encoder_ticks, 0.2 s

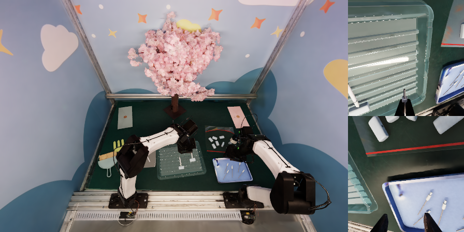R joints -1 73 47 -60 -19 12, 210 -257 82, 8 31 -95, -21 -92 -33, 46. L joints -48 109 83 -47 15 -55, 248 -38 86, -1 -39 -92, 7 -92 39, 4. Camera -128 66 883, 63 0 -77, 0 -100 0
2034,2876,2583,1369,1833,2189,46,1501,3288,2994,1516,2223,1425,4

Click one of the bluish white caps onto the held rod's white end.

2075,2857,2528,1347,2028,2231,47,1454,3386,3110,1308,2073,1351,1
